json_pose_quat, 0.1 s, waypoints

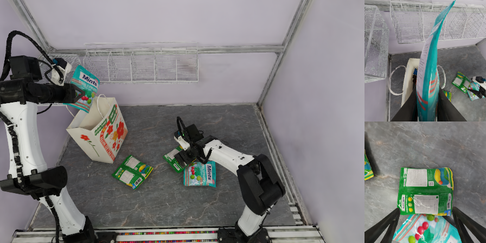R 341 -87 81, 35 28 -89, 63 -78 0, 97. L 435 326 402, 72 -25 -65, -22 -97 13, 28. Camera -112 -59 881, 64 -1 -77, -2 -100 0
{"right": {"position": [0.341, -0.087, 0.081], "rotation": [0.076, -0.917, -0.326, -0.216], "gripper": 0.097}, "left": {"position": [0.435, 0.326, 0.402], "rotation": [0.103, 0.905, -0.076, 0.405], "gripper": 0.028}}

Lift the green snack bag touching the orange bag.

{"right": {"position": [0.346, -0.082, 0.071], "rotation": [0.080, -0.917, -0.326, -0.217], "gripper": 0.098}, "left": {"position": [0.436, 0.326, 0.392], "rotation": [0.103, 0.903, -0.072, 0.410], "gripper": 0.020}}
